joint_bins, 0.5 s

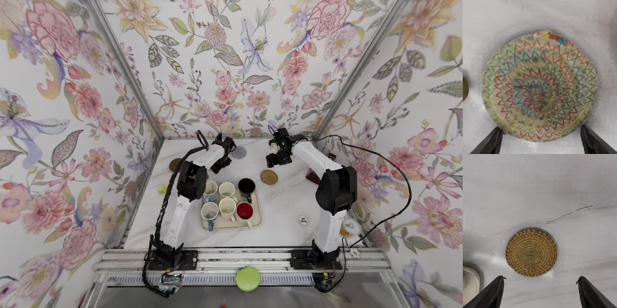R joints 15 117 103 -62 0 -1, 434 -189 112, 22 6 -97, 26 -96 0, 78. L joints -25 143 124 -65 -12 -70, 475 131 15, 18 15 -97, 72 -70 2, 77. Camera -62 60 793, 64 0 -77, 0 -100 0

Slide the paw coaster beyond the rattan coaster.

128 128 128 128 128 128 210 133 130 126 138 118 135 208
